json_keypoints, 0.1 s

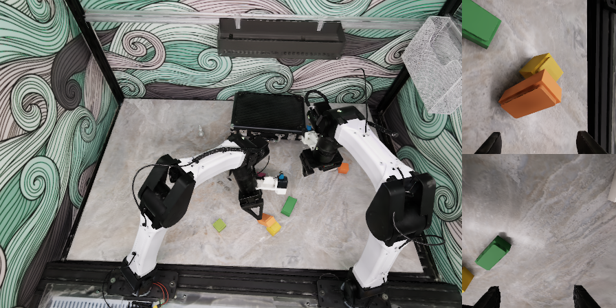R 336 -204 136, -1 0 -100, 31 -95 0, 60. L 219 -28 81, -45 -37 -81, -88 1 48, 59. Camera -101 34 873, 55 4 -83, 5 -100 -1
{"right": {"points": [336.9, -204.1, 256.3, 323.1, -166.4, 136.4, 348.1, -242.2, 136.3]}, "left": {"points": [272.8, 16.5, 178.9, 183.8, -27.1, 100.4, 253.4, -28.2, 62.3]}}

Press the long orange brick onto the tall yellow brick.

{"right": {"points": [336.8, -204.1, 256.2, 323.0, -166.3, 136.3, 348.1, -242.4, 136.2]}, "left": {"points": [287.5, 17.5, 154.7, 190.9, -17.6, 80.9, 256.5, -55.7, 56.3]}}
